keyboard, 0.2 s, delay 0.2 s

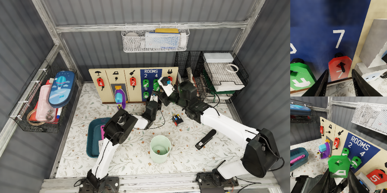R 57 594 504, -70 24 67, 65 -16 74, 35. L 56 804 618, 18 17 97, 98 0 -18, 49. Camera 900, -1 79 61, 100 2 0

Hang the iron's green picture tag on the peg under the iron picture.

R> d3 r3 s24 q13 l2 x35 L> r8 s13 i1 e1 l1
